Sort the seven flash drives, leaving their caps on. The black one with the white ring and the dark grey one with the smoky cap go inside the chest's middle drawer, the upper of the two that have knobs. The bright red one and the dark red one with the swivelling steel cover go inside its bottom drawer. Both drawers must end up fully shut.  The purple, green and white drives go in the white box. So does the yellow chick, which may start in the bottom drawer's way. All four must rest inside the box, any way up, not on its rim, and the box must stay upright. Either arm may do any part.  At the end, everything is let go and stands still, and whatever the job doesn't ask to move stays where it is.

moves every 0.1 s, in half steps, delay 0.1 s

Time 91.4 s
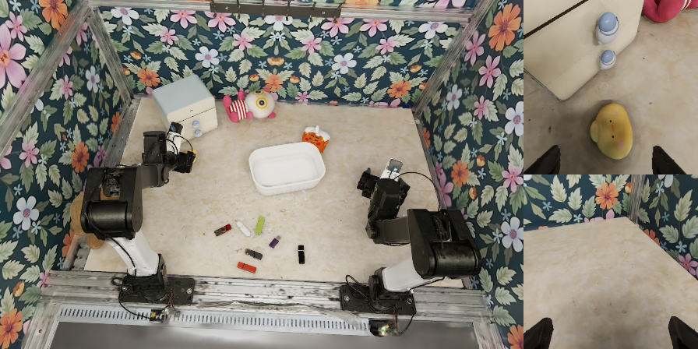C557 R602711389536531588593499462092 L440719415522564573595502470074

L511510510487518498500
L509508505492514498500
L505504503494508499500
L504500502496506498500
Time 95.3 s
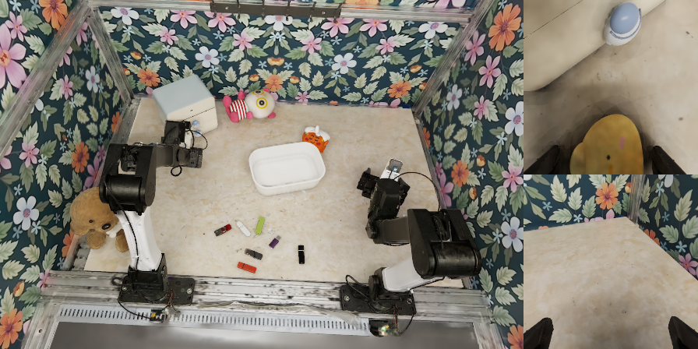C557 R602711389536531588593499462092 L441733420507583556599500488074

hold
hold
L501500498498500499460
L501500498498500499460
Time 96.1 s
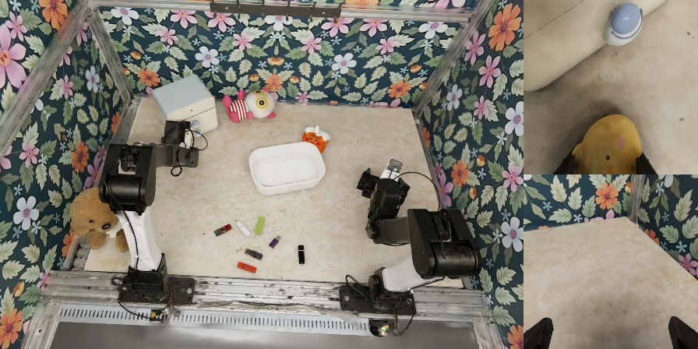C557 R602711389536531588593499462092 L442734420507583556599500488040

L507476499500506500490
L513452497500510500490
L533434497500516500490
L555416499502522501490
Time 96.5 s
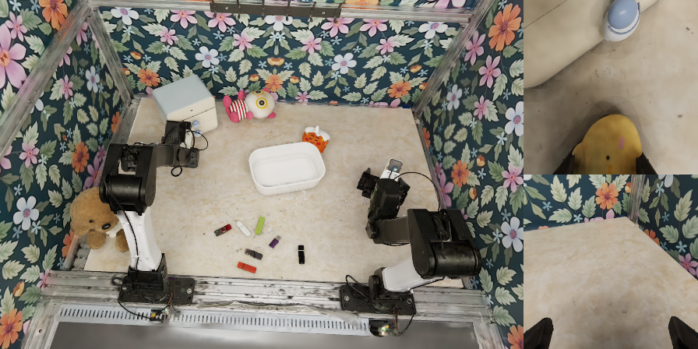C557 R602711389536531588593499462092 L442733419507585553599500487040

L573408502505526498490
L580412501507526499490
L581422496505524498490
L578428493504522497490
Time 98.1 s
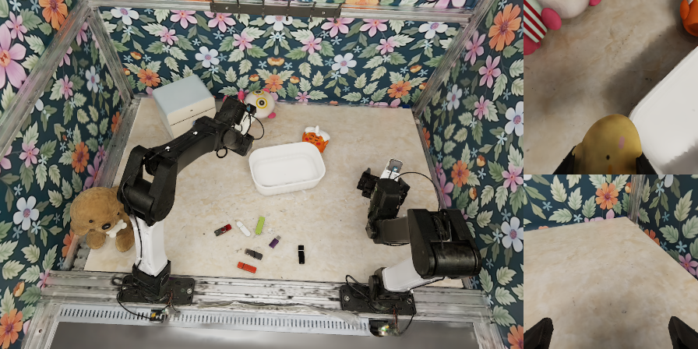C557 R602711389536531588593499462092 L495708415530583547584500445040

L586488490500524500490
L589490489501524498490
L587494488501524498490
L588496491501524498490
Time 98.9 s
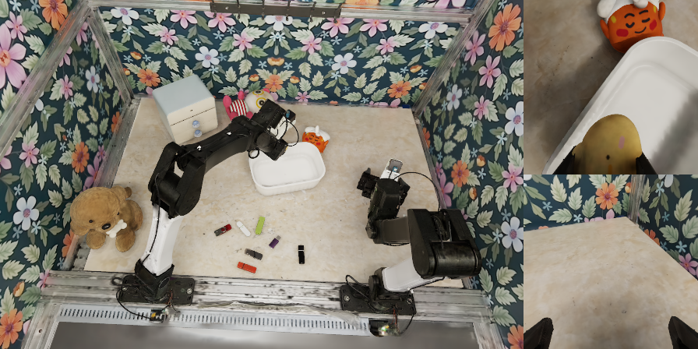C557 R602711389536531588593499462092 L523710411539583539570500429040

L578518493501524498490
L576522492500524500490
L570530491501526498490
L563534492501526498490
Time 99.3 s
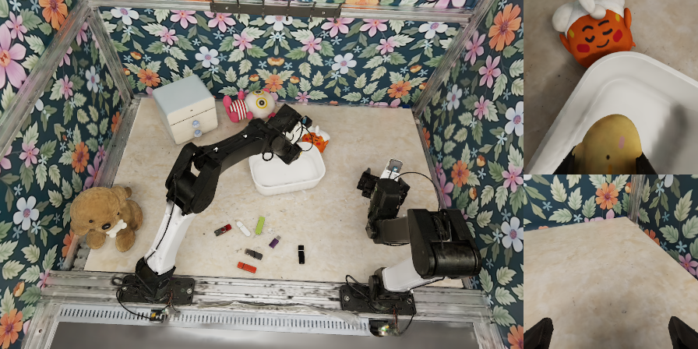C557 R602711389536531588593499462092 L534716410543584534562500422040

L547542492501526498490
L540540500503524495490
L531522505504518493490
L526514507506514492490
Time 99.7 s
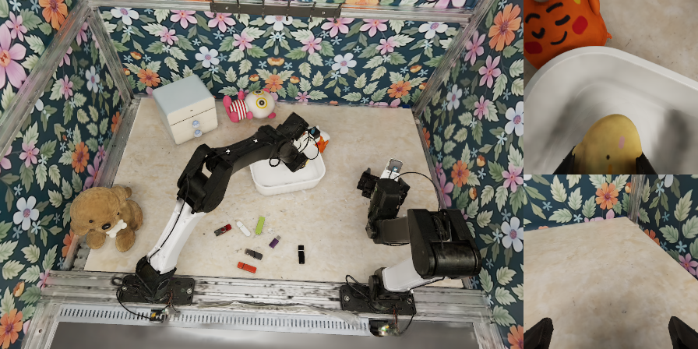C557 R602711389536531588593499462092 L538726408544585528555499416040

L520510508506512492490
L519514507506510492490
L513520502503508495490
L509526500500506496490
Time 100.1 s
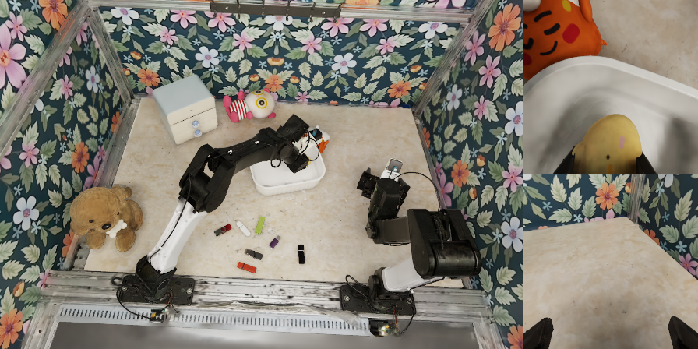C557 R602711389536531588593499462092 L540727409546584529553500415040

L507524499499506497490
L509520500502506496490
L509520500502506496490
L507522499502506496490
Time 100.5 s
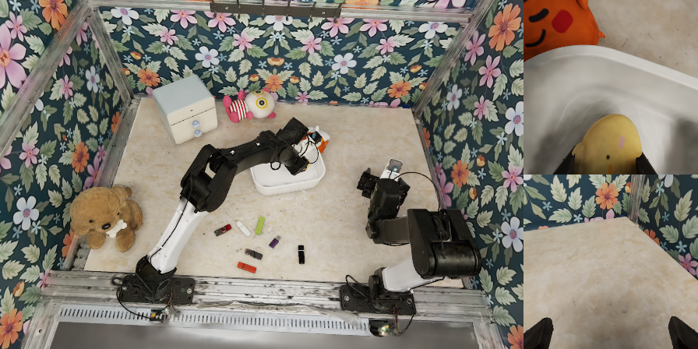C557 R602712389536531588593499462092 L540730409546584529553500415040

L506520501502506496490
L506514501
L509508500
L508504502
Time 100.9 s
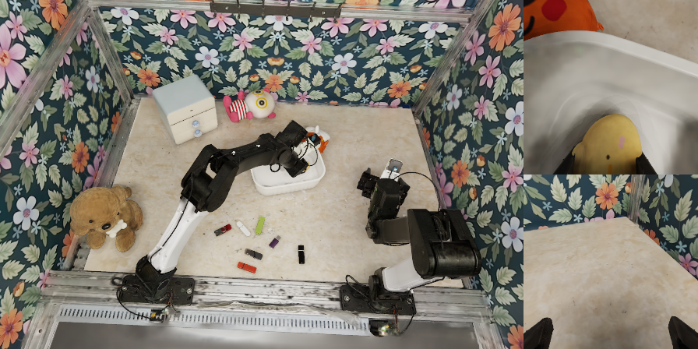C557 R602712389536531588593499462092 L540732409547584529552500415040

L506504501
L507504499
L504504500
L503504499
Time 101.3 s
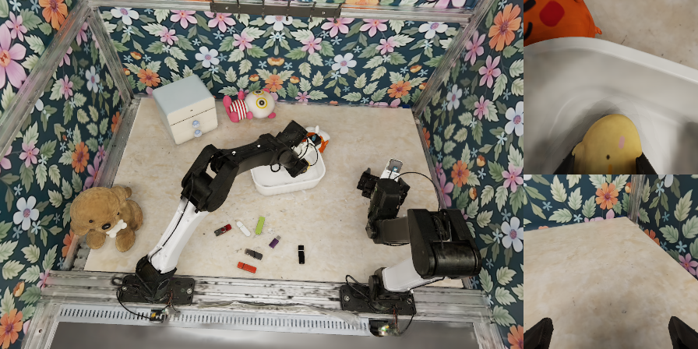C557 R602711389536531588593499462092 L541732409548583528551500414040

hold
hold
hold
hold
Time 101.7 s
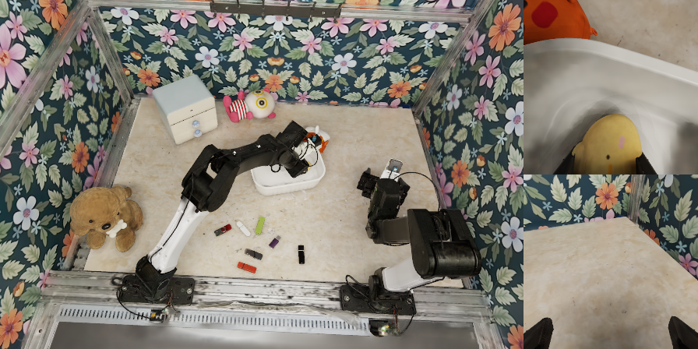C557 R602712389536531588593499462092 L541732409549583528550500413040

hold
L497500501499498502520
L499500502499498502520
L499500502499498502514
L499498502
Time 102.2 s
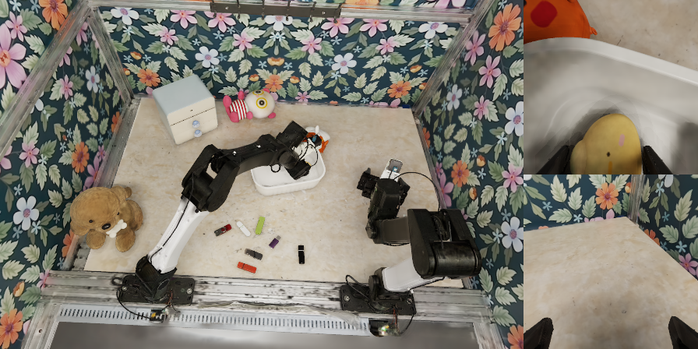C557 R602712389536531588593499462092 L541733409549583528550500413059

L499468502
L499440502
L494414504502486496500
L487396504506474492500
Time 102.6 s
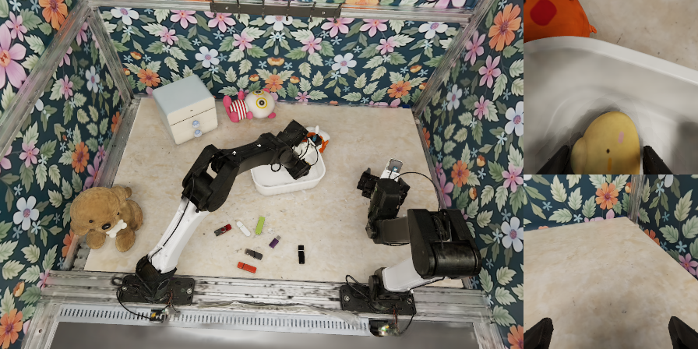C557 R602712389536531588593499462092 L541731409548584527551499414059

L465392502507460490500
L450382501514450487500
L436390503516446486500
L428404508519444485500
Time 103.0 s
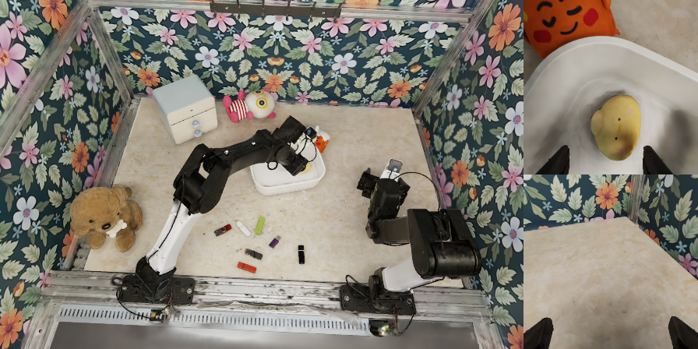C557 R602712389536531588593499462092 L534722407542583536566499425059

L424422513521446486500
L418432516521446486500
L413436521523448485495
L410436526523448485495
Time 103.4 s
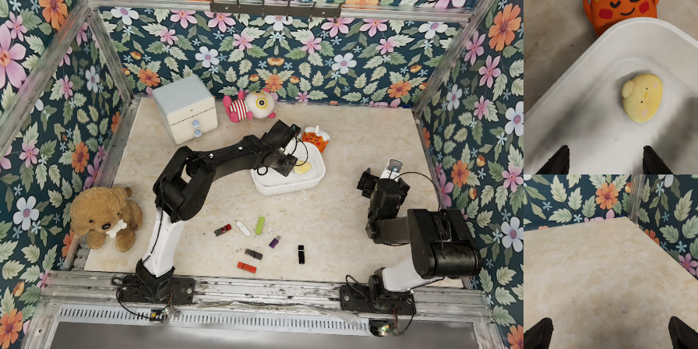C557 R602712389536531588593499462092 L522718405534581548581500441057

L407434533525448486500
L407436537527448487500
L406440535527448487500
L406446535526448489500
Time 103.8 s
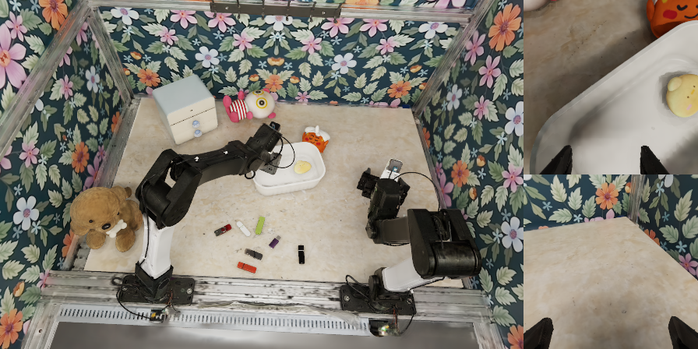C557 R602712389536531588593499462092 L508716407524577559592502461055

L404448538525448490500
L403448540527448491500
L402450542526448493500
L400452541528448494500
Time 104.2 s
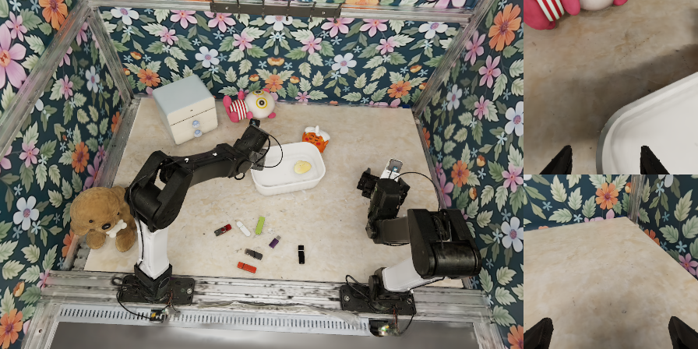C557 R602712389536531588593499462092 L494715412510573568598503483055

L402454542528448494495
L400456541527448496495
L402456542526448498500
L403458545526448498500
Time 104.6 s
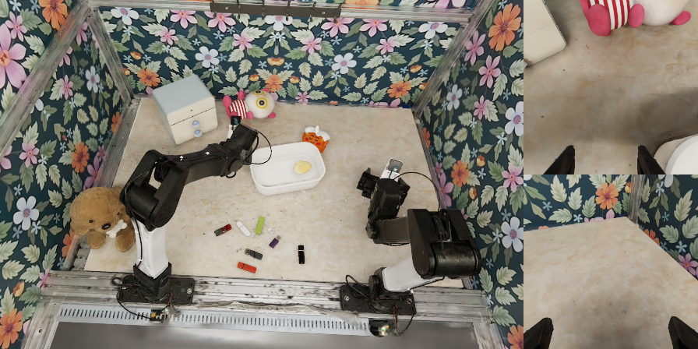C557 R602712389536531588593499462092 L481715417494568573600503506050

L403466545525448499500
L405474545524450501500
L430478536519462503500
L440478534517466502500
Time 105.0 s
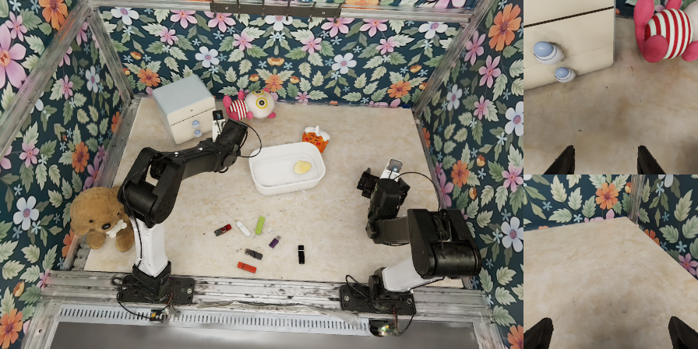C557 R602712389536531588593499462092 L467714423477563574596503527050

L447472533517468502500
L446472535517468502500
L450476528514472503500
L455482522513476505500
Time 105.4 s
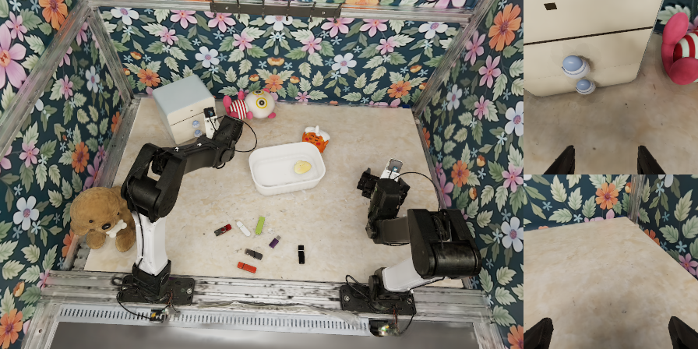C557 R602712389536531588593499462092 L461714427469560574593502538050

L463484519512478504500
L468482519512480504500
L469480520512482504500
L469480518512482504500
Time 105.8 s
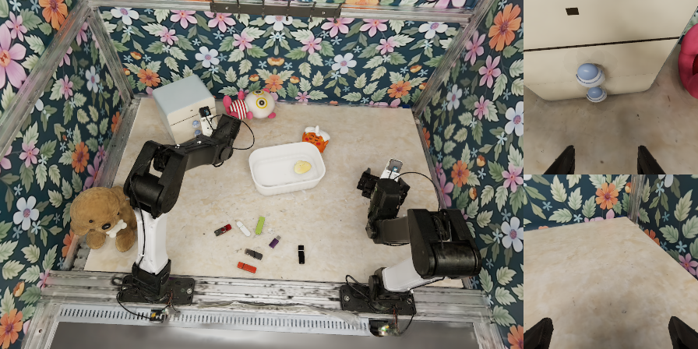C557 R602712389536531588593499462092 L458715429463559572590503543050

L469480518512482504500
L469482518512482504500
L475480514510484503500
L478478511510488503500
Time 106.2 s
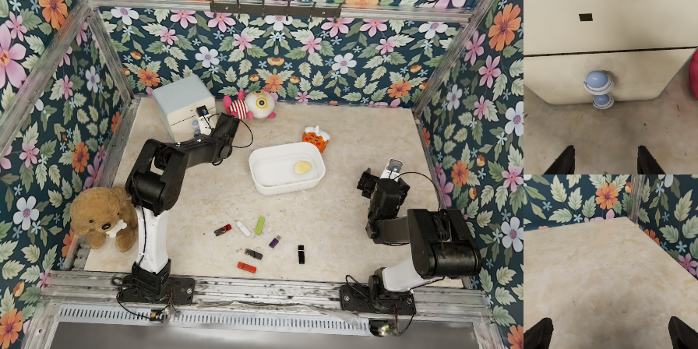C557 R602712389536531588593499462092 L455716430460557571588503548050

L485476508510490503500
L486478506507490504500
L486478506507490504500
L486478506507492504500
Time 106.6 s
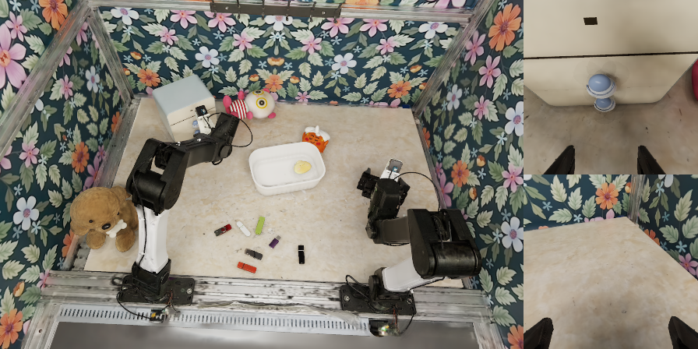C557 R602712389536531588593499462092 L455715431459556571587502549050

L487484503505494503500
L489490499503496504500
L494492499
L497494501
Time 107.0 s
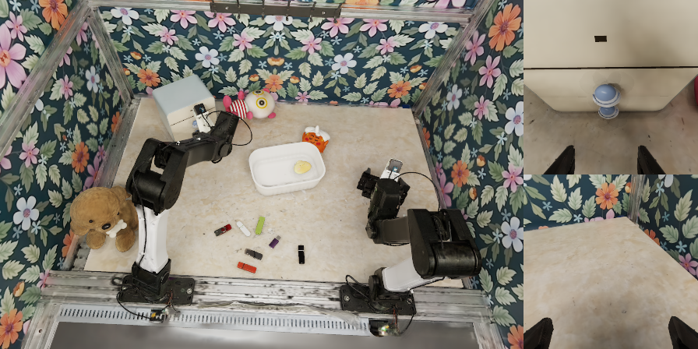C557 R602712389536531588593499462092 L453714432456554571586503551050

L500496500
hold
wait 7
L489500517501500498495
L479502532501500498495
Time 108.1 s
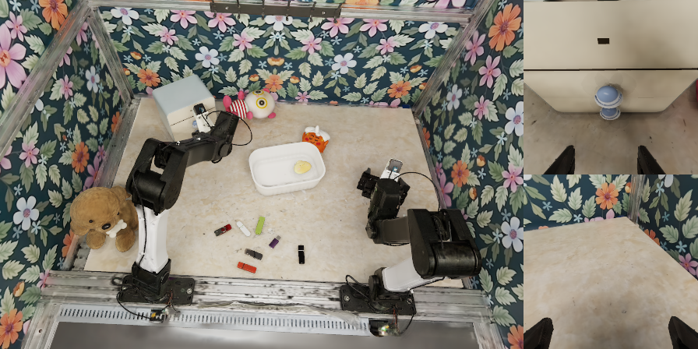C557 R602712389536531588593499462092 L453713432455554571585503552048

L481502533
L488508537
L497522532496506500500
L498528530494506499500
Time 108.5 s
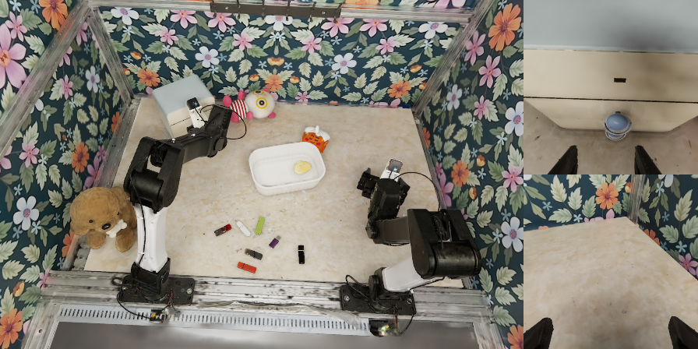C557 R602712389536531588593499462092 L448711436454552572584501554046

L497528528496506500500
L499524524496506500500
L502520523496506498500
L503518524496506498500
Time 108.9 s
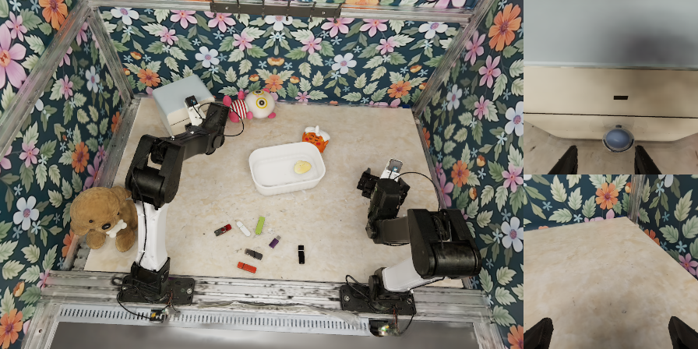C557 R602712389536531588593499462092 L446712439453552571584502554046

L502518523496504498500
L500522522496504498500
L503524517496504500500
L505526512494506499500
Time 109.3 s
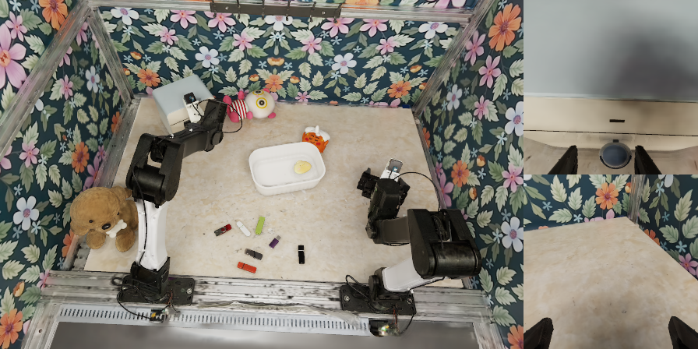C557 R602712389536531588593499462092 L445711442453552571584501554046

L509524509494506499500
L512522508496506498500
L510522507496504500500
L510522507496504500500
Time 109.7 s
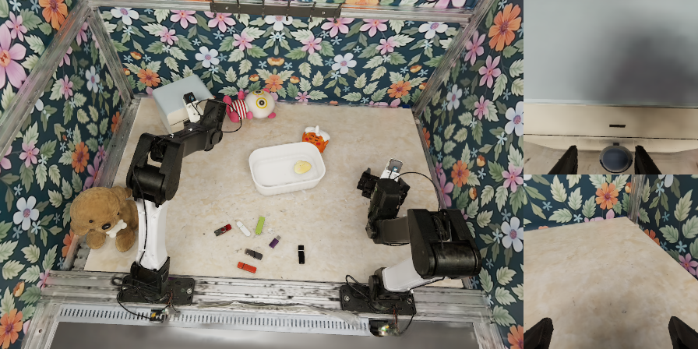C557 R602712389536531588593499462092 L445712442454552572584501554046

L508520506496504500500
L507512504
L504502500
L504498502
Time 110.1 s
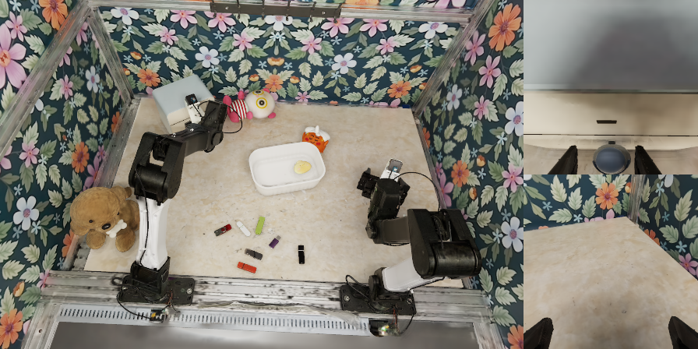C557 R602712389536531588593499462092 L446715443455554571585502552046

hold
hold
hold
hold
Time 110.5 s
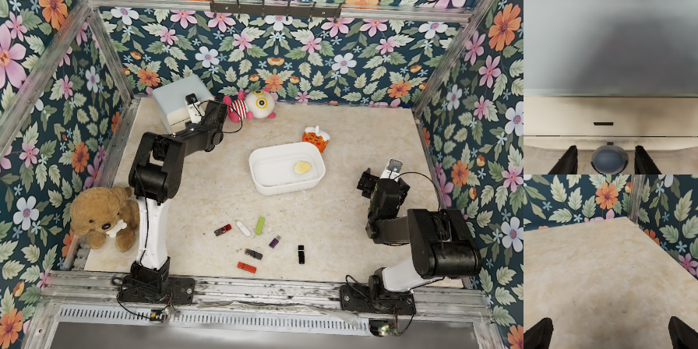C557 R602712389536531588593499462092 L446714443455554571585502552046

hold
L500500500500500500466
L502500501500500500466
L503500499500500500482
L503500499500500500489
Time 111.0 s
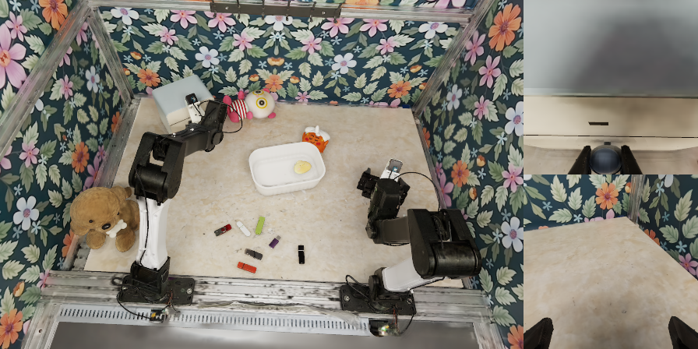C557 R602712389536531588593499462092 L446714443455554571585502552024

L514500478500500500489
L525500456500498500489
L536500435
L542500423
L533500436
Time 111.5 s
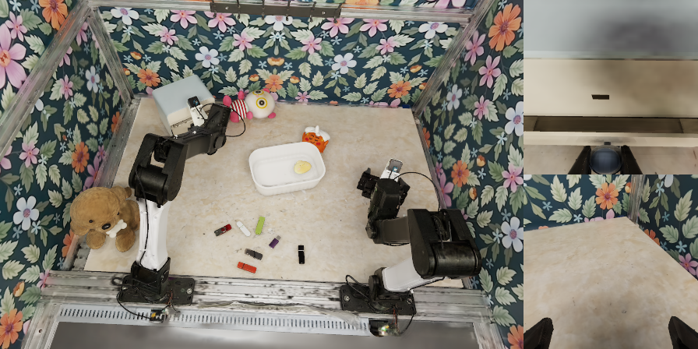C557 R602712389536531588593499462092 L450714438455553572585501553024

L527500444
L521498450
L520498447
L517498450
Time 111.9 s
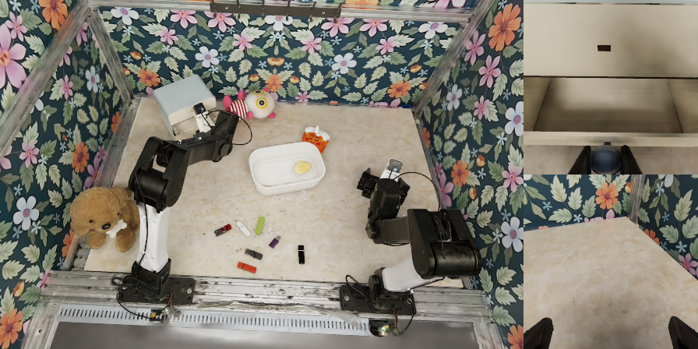C557 R602712389536531588593499462092 L454714432455553572585501553024

L514498455
L509498460
L508496462
L508496462
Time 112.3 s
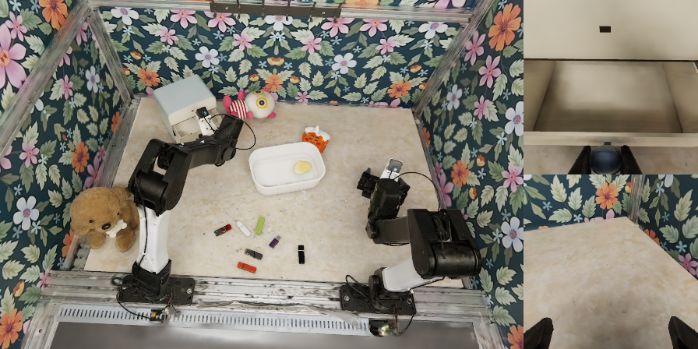C557 R602712389536531588593499462092 L456715429454553572585501553024

L508496462
L506496467
L503496472
L501496476
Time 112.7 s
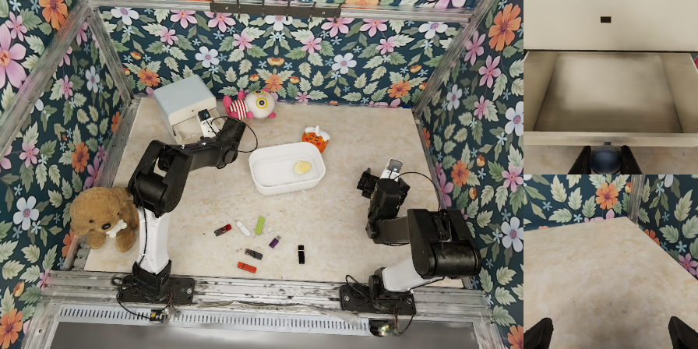C557 R602712389536531588593499462092 L457714427454553572585501553024

L498496477
L498496477
L498496477
L498496481
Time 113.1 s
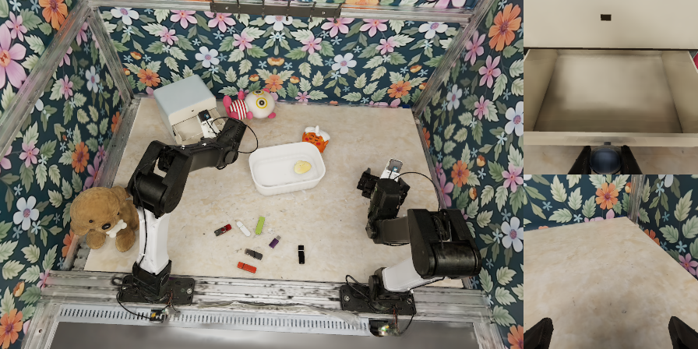C557 R602712389536531588593499462092 L458714426455553572585501552024

L495496488
L492498494
L493498496
L492498498
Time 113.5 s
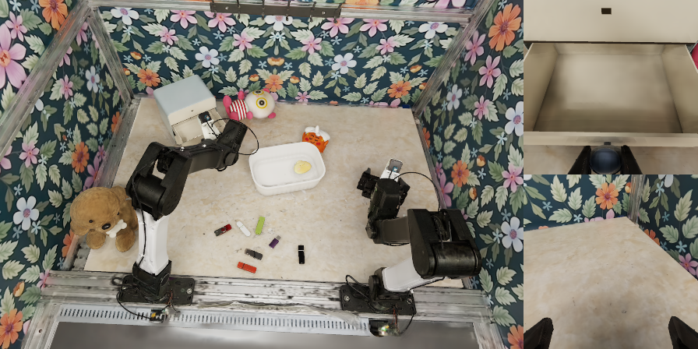C557 R602712389536531588593499462092 L458714424456554572585501552024

L494498499
L494498499
hold
L498498499499500502523
L498498499499500502523
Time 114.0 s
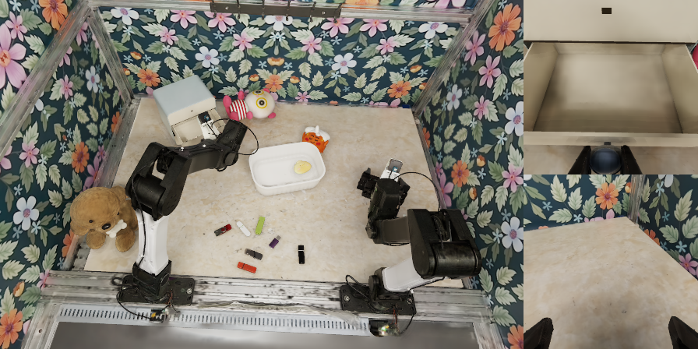C557 R602712389536531588593499462092 L458714424455554571585502552029

L500498500502500501517
L502496505
L517494484504502497500
L530494464
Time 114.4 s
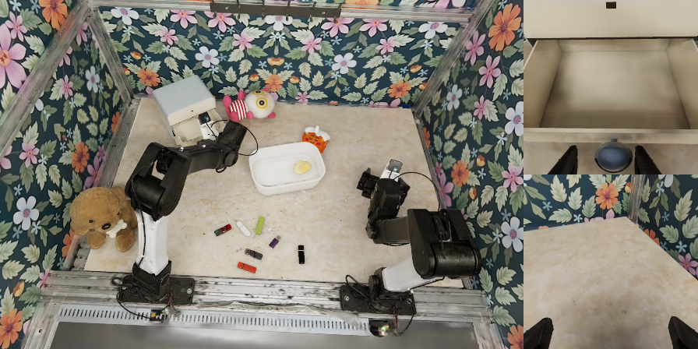C557 R602712389536531588593499462092 L457715423454555570585504553046

L541494442499506493500
L550494429494508490500
L546498424489508490500
L540504422486508488500
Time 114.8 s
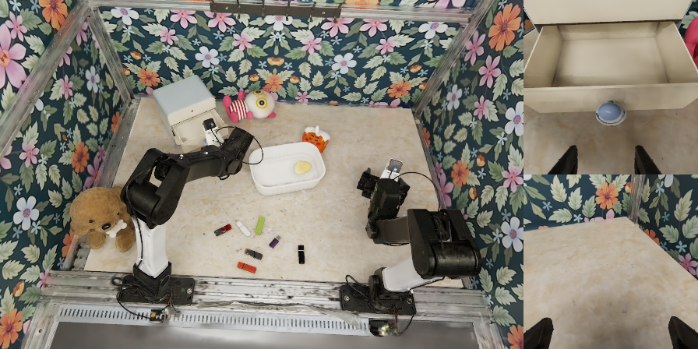C557 R602712389536531588593499462092 L464712413459556572588503548046

L540512417483508489500
L542516414481510488500
L545518413480510487500
L545518413480510487500
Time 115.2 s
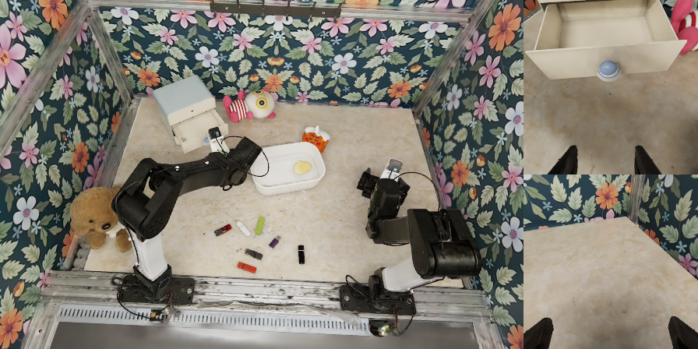C557 R602712389536531588593499462092 L470711401465561571590503543046

L544518415477510488500
L545520413477510488500
L545522413476508490500
L543524412476508490500
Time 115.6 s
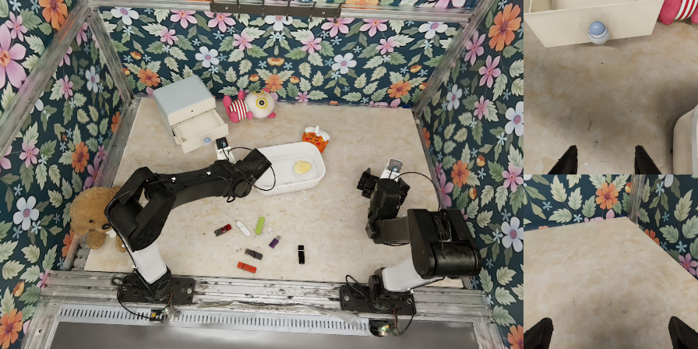C557 R602712389536531588593499462092 L478711389472568568593502536046

L545524413475508492500
L547520414475508492500
L548518415475508492500
L552516416476506490500
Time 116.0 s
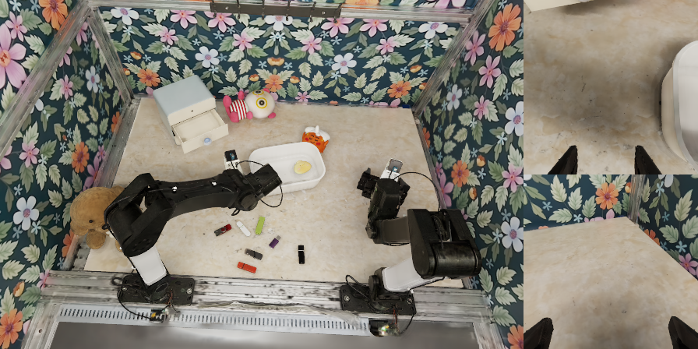C557 R602712389536531588593499462092 L485713376478574563596503529046

L556510421479506489496
L560510423478506491500
L559514425477506493500
L561518426474506493500
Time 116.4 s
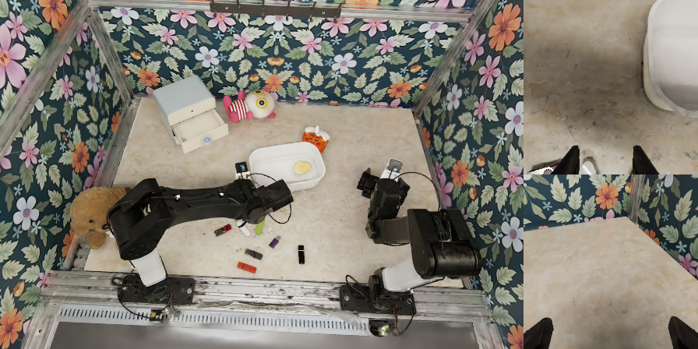C557 R602712389536531588593499462092 L494712365486579560597500522043

L559528425472506497500
L560532423473506500500
L560532423472506501500
L562532424472506501500
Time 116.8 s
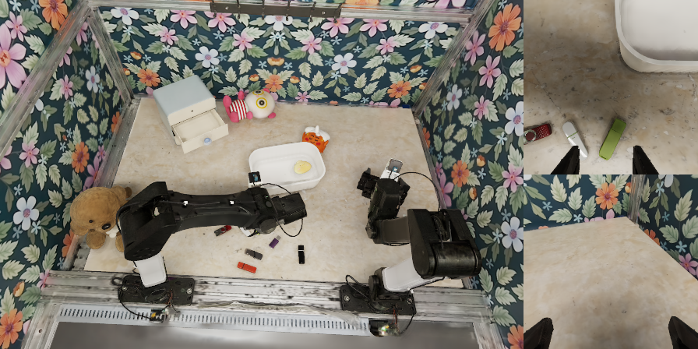C557 R602712389536531588593499462092 L504713355492584553599499516043

L563532426472506501500
L563532426474506502500
L563534426473508504500
L563536426473508504500
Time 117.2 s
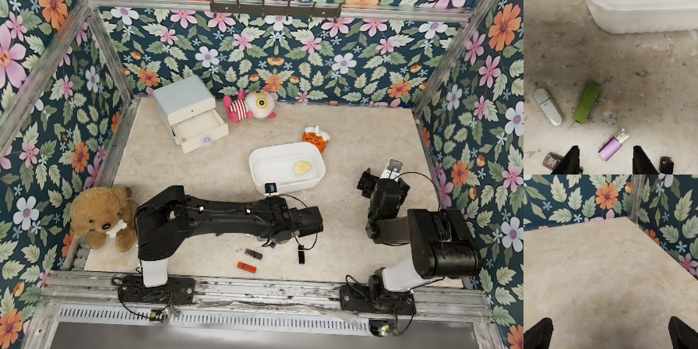C557 R602712389536531588593499462092 L515715345497589546599498510043

L562536428472508506500
L559536429474508507500
L539532446478504507500
L533532449480502508500
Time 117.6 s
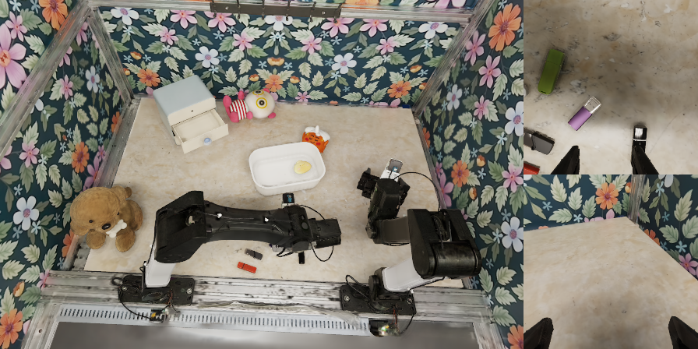C557 R602712389536531588593499462092 L526717337501592539600497504043

L526532453480502508500
L534530452480502508500
L525532456482502509500
L517534462484502510500
